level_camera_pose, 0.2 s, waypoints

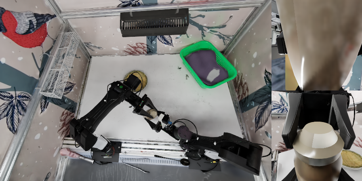R 0 712 167, -81 -15 57, 56 6 82, 58. L 18 646 160, 79 28 -54, 54 8 84, 41. Camera 925, -10 91 41, 99 11 0
R500678292419485557556506582058 L504662290579528446554508584041

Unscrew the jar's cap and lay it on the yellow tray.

R501678292435489575574514566042 L505661290580528447553505584029
